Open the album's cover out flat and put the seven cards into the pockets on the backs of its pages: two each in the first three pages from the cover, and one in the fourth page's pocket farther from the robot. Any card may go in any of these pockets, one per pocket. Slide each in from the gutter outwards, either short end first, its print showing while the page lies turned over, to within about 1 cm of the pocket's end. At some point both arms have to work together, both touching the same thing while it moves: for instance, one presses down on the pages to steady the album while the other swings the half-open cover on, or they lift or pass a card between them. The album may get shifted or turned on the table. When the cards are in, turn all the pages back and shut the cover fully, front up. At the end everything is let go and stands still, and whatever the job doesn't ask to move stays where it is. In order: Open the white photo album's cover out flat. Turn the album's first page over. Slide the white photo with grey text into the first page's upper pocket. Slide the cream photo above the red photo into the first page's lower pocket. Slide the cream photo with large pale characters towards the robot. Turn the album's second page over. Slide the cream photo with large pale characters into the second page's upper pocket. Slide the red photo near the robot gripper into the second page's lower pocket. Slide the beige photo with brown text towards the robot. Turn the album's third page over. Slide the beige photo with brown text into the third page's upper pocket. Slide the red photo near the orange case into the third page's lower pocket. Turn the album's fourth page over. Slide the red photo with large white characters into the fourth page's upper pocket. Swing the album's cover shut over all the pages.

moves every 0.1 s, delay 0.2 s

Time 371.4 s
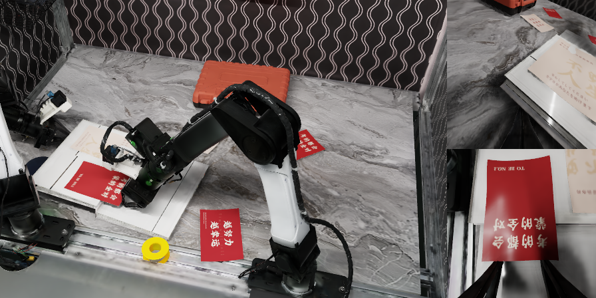C544 R442724446444581518533502594056 L398728498581557515531481407000

R491497503499501495500
R493499501498501494500
R493499501498501494500
R494499501498501493500
R494499501498502493500
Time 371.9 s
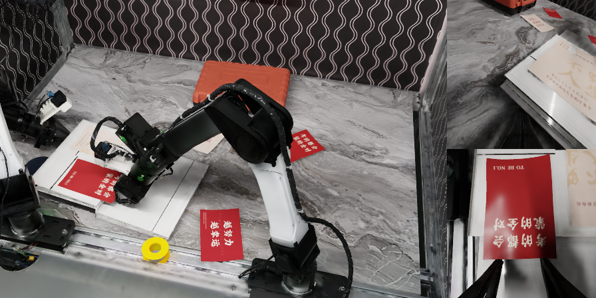C544 R438723448447583517533502594056 L398728498581557515531481407000

R494499501498502493500
R495499500498501492500
R495499500497501491500
R495499500497501489500
R495499499496501488500
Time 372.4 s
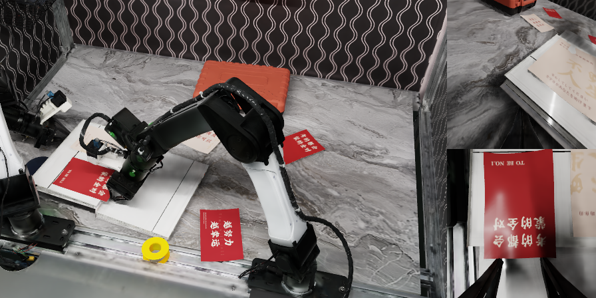C544 R435722449453587515533502594056 L398728498581557515531481407000

R497500498496501486500
R499501497495502485500
R503503496496502488500
R505503495497502492500
R505501496499501495500
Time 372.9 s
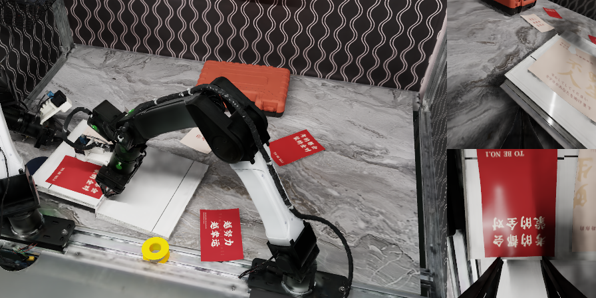C544 R431721450464593512534501594056 L398728498581557515531481407000

R503501497499501496500
R502500497500501497500
R501500498
hold
hold
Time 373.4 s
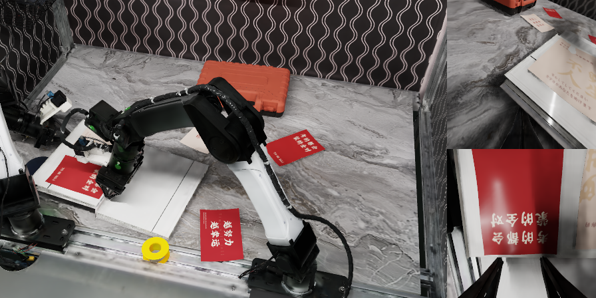C544 R433722449467594510534502594056 L398728498581557515531481407000

hold
hold
hold
hold
R500497500
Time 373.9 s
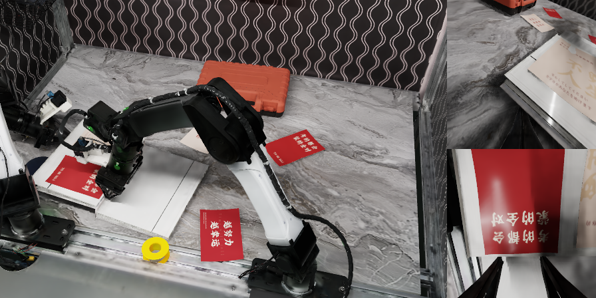C544 R433722449468594511535501594056 L398728498581557515531481407000

R500494499
R500492499
R500490499
R500488500
R500488500
R497488501499500499500
R496489502498500496500
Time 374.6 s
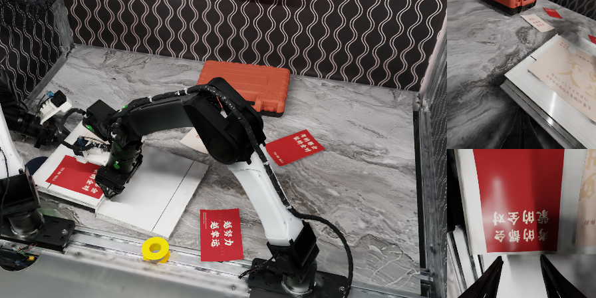C544 R433720449469595510535501594056 L398728498581557515531481407000

R495491502498500496500
R498499500497500493500
R502505497496500490500
R502505498496500491500
R502505498497500492500
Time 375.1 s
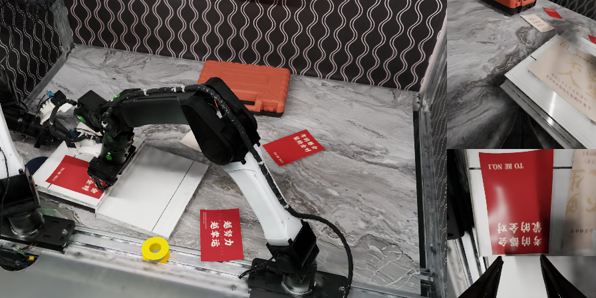C544 R429716451472596509535501594056 L398728498581557515531481407000

R504504497497501492500
R504505498497501494500
R504506497498500496500
R506507497498500497500
R505506498
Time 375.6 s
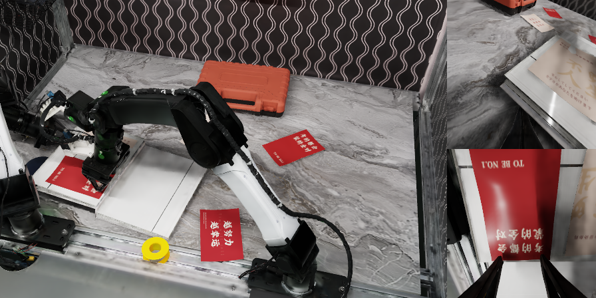C544 R427718451478597507535501594056 L398728498581557515531481407000

R504507498
R504509498
R504509498
R504509498
R504508498
R504508498
R504508498
R504508498
R504506498
R503505499
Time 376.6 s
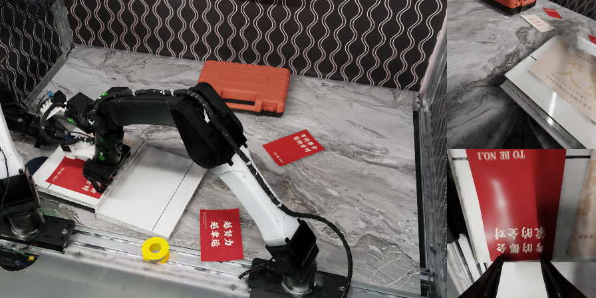C544 R428719451480598506535501594056 L398728498581557515531481407000

R500500500500500500500
hold
R500499500
R500498500
R501497500
R501496499
R501495499
R501495499
R501494499
R501493499
R501492499
R501491499
R501490499
R500489499
R499489500
R497488501
R495489501
R493491502
R492495502
R492497502
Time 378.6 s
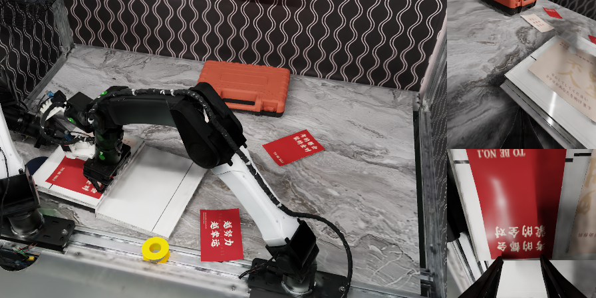C544 R428718451480598506535501594056 L398728498581557515531481407000

R491497503
R491496503
R493496502
R495497500
R497497500
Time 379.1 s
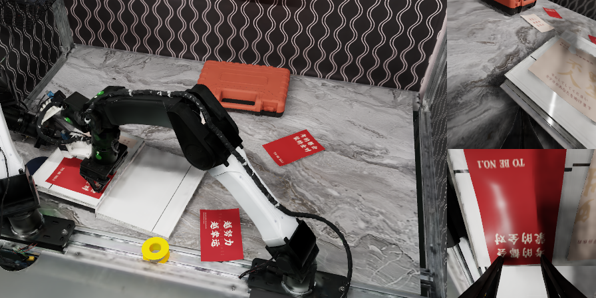C544 R426719452480598506535501594056 L398728498581557515531481407000

R497497500
R500500500
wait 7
R501498500
R503495499
R506495498500500498500
R509496497
R511496496499500496500
R513496495499499496500
R513496495498499496500
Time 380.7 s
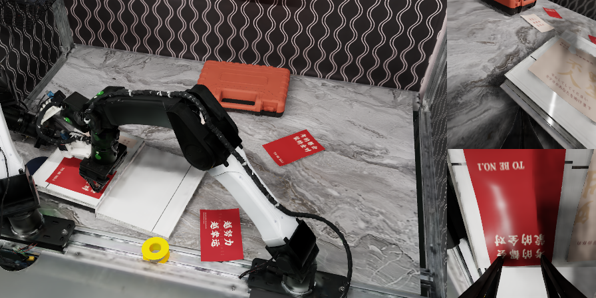C544 R426719452480598507535501594056 L398728498581557515531481407000

R516496494498499495500
R518496493498499494500
R518496493498500494500
R517496493498500494500
R515496494498500494500
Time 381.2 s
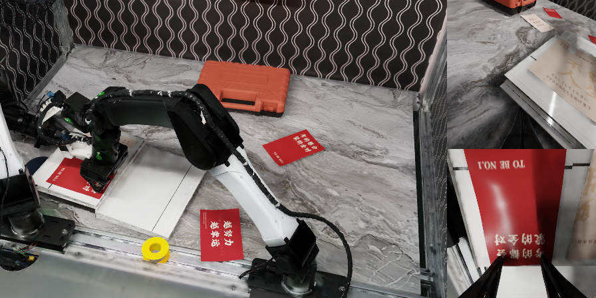C544 R427719451480598507535501594056 L398728498581557515531481407000

R515496494498500494500
R515496494498500495500
R515496494498500495500
R513496495498500495500
R510496496498500496500
R507495497
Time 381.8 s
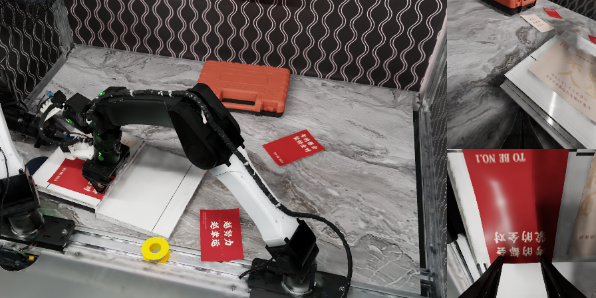C544 R429719451483598506535500594056 L398728498581557515531481407000

R501494500
R498494502
R494493504502500504500
R492493505502499504500
R492493504502499504500
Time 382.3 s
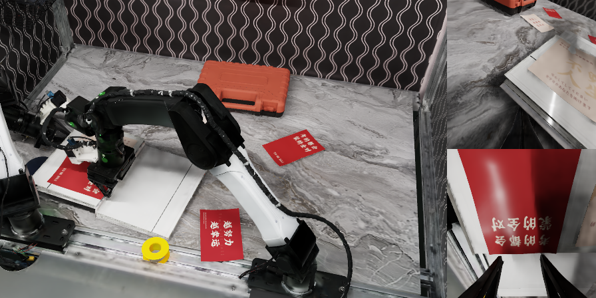C544 R433719449489599503535501594056 L398728498581557515531481407000

R493493504502499504500
R493494504502500504500
R495494503502500503500
R496495502
R498497501
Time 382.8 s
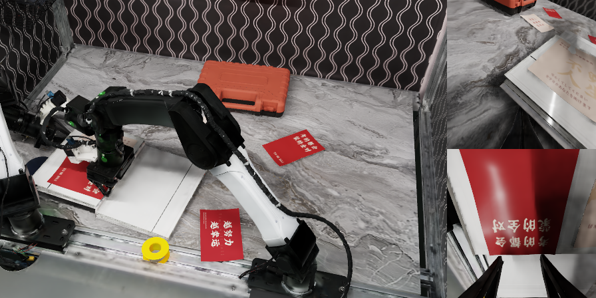C544 R432719449487599504535501594056 L398728498581557515531481407000

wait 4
R501501500
R501503500
R501504500
R501505500
R501506499
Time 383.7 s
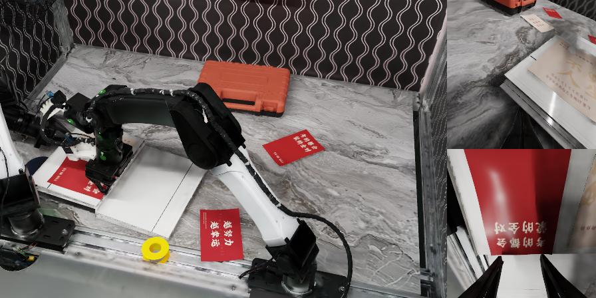C544 R431718450486599505535500594056 L398728498581557515531481407000

R502508499
R502509498
R503510498
R504511497
R505511497
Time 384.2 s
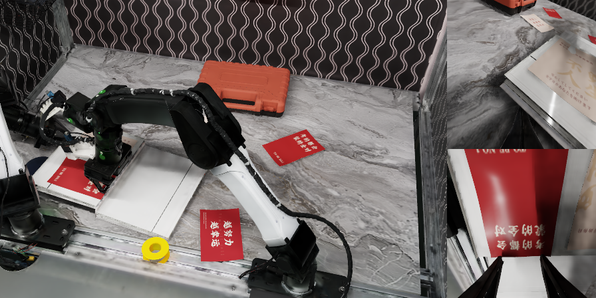C544 R430718450484599506535500594056 L398728498581557515531481407000

R505510497498500498500
R505510497
R505510497498500497500
R504508496
R503505498
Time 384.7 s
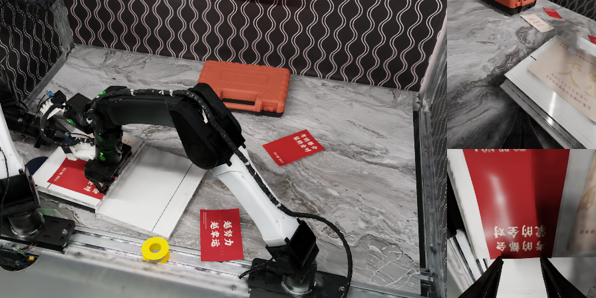C544 R430719450485599506535500594056 L398728498581557515531481407000

R503505499
R502505499
R501505499
R502505498
R502505499
R502505499
R501504499
R501504499
R501504499
R501504500
R500503500
R500503500
R500503499
R500500500
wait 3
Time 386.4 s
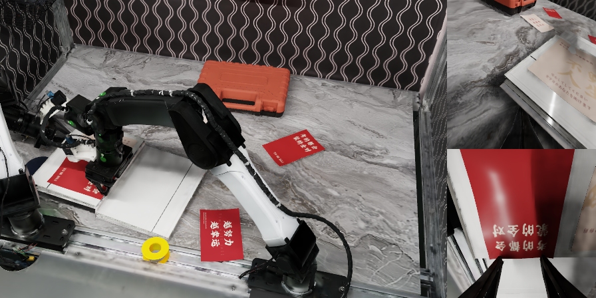C544 R431719450485599505535500594056 L398728498581557515531481407000

hold
R498500500
R497500501
R496500501
R495500502
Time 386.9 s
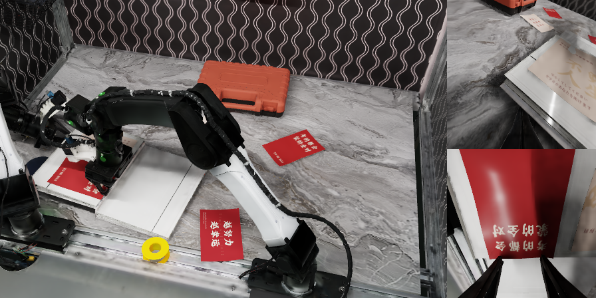C544 R431719450486599505535500594056 L398728498581557515531481407000

R493500503
R493499504
R493499504
R492500504
R492499504502500503500
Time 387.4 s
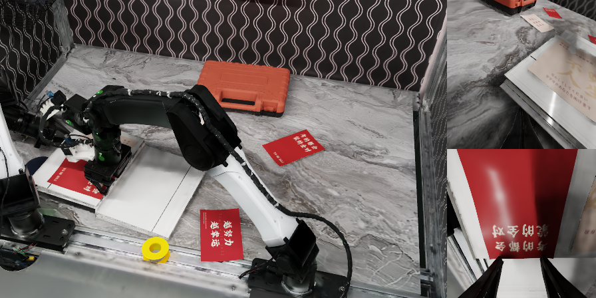C544 R430719450488599504535501594056 L398728498581557515531481407000

R492499504502500503500
R493499503502500503500
R493499503502500503500
R500500500500500500500
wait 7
R498500501
R497500501
R495500502
R494500502
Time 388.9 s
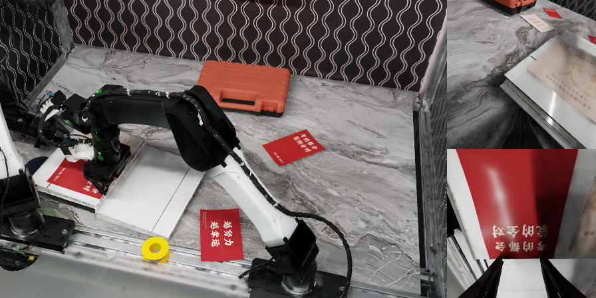C544 R430719450489599503535501594056 L398728498581557515531481407000

R493499502
R494500502
R494500501
R494500501
R494500501
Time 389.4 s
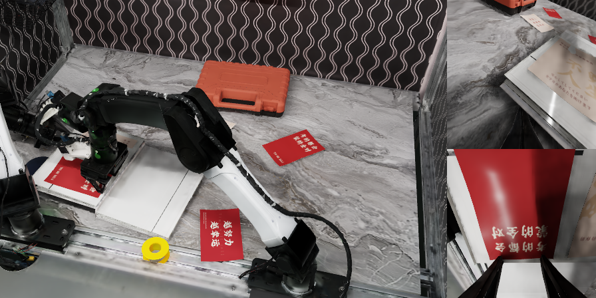C544 R428719452488599503535501594056 L398728498581557515531481407000

R494500500
R494500500
R492499500
R492499500
R493499500
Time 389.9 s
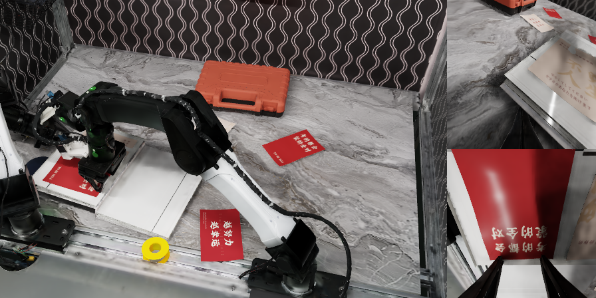C544 R427719452490599503535501594056 L398728498581557515531481407000

R492499500
R492499500
R500500500500500500500
hold
hold
hold
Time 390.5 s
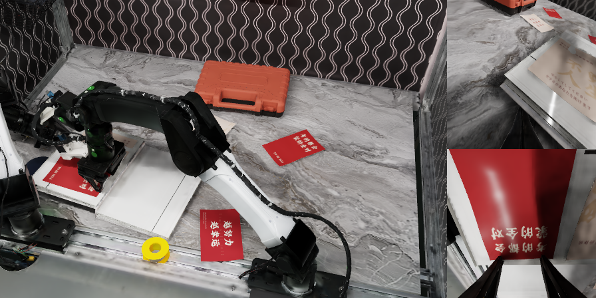C544 R427719452491600503535501594056 L398728498581557515531481407000

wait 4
R498500500
R496500501
R495500502
R493500502
R492499503
R491499503
R492500502
R493500502
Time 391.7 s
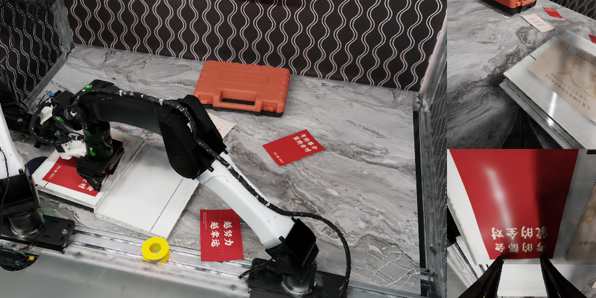C544 R426719453493600502535501593056 L398728498581557515531481407000

R493500502
R493500501
R500500500500500500500
hold
hold
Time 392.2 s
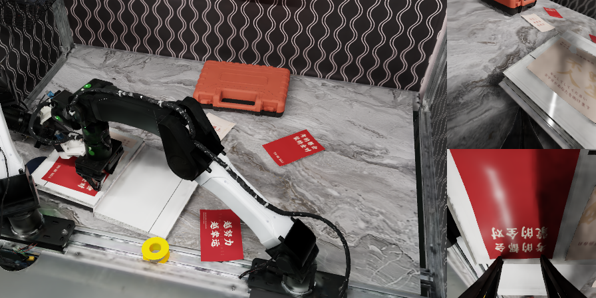C544 R426719453493600501536501593056 L398728498581557515531481407000

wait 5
R500498500
R500496500
R502495499501500501500
R504496498501500502500
R506496497502501503500
R507495496502501504500
R509494496502501504500
R510494495502501504500
R510494495
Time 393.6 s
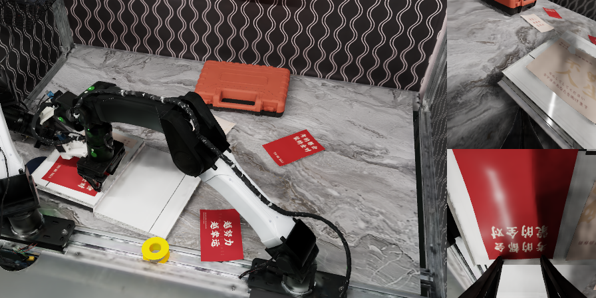C544 R427719452488599504535500594056 L398728498581557514531480407000

R509494496 L499501502
R509494496 L499501502
R510494495 L499501502
R511495495498501497500 L499501502
R511495495498501497500 L499501502
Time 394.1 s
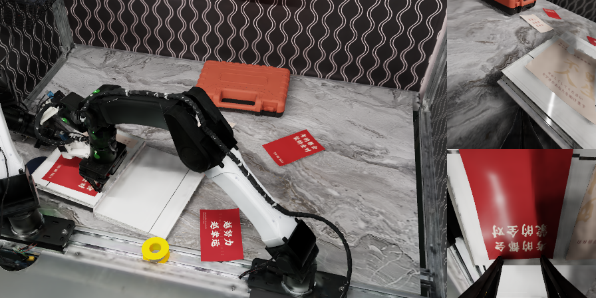C544 R427719452485599506535500594056 L398727497581557514531479407000

R509494496 L499501502
R509494496 L499501502
R508495497 L499501502
R506495498 L499501502
R501493501 L499501502
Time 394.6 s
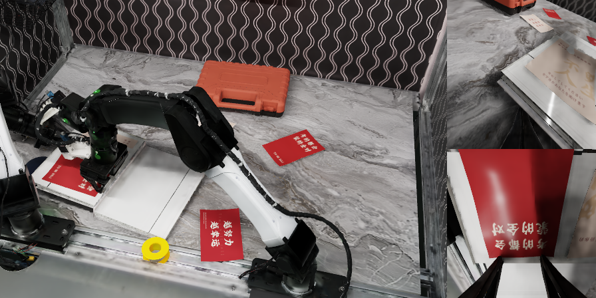C544 R429719451488599504536501593056 L398727497581557514531479407000

R498493502 L499501502
R496493503502500503500
R495493504502500503500
R495494504502500503500
R495496503502500503500
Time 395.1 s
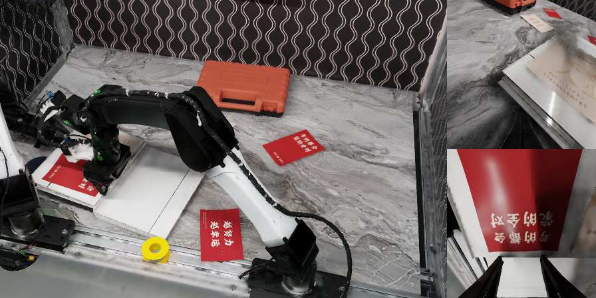C544 R430719450489599503536501593056 L398728498581557514531480407000

R495498503
R497498502
hold
hold
hold
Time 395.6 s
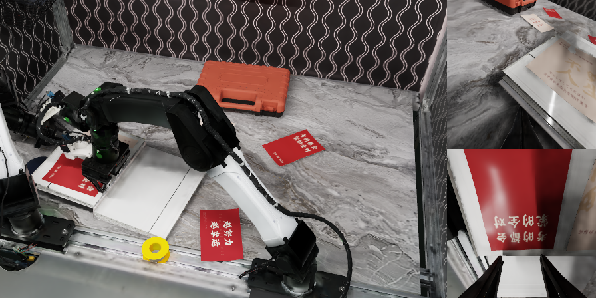C544 R429717451487599505536500593056 L398728498581557515531480407000

R501502499
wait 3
R501502500
R501503500
R501504500
R500503501
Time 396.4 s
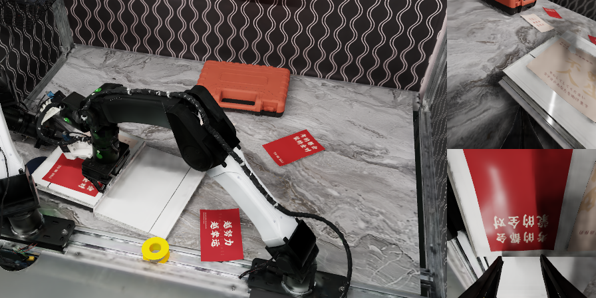C544 R429718451487599504536501593056 L398728498581557515531480407000

R499503501
R499502501
R499503501
R500504500
R500503500
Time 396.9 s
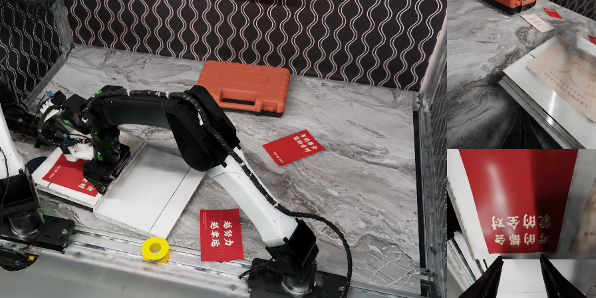C544 R430720451487599504536500593056 L398728498581557515531480407000

R499503500
R500503501
R500503501
R500503501
R499503500
R499503500
R500503500
R500502501
R500503500
R500503500
R500503500
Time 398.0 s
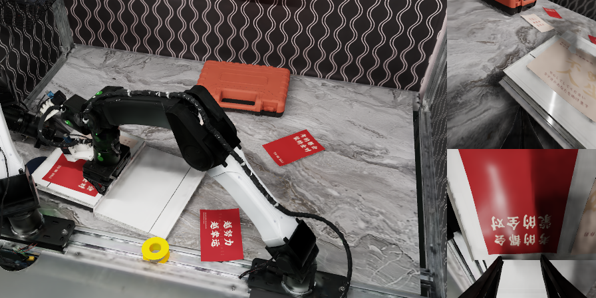C544 R429720451486599505536500593056 L398728498581557515531480407000

R501503500
R501503499
R501503499
R501502499
R501502500
R501502500
R500502500
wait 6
R498502501
R496502501
R495502502
R495502502
R495503502
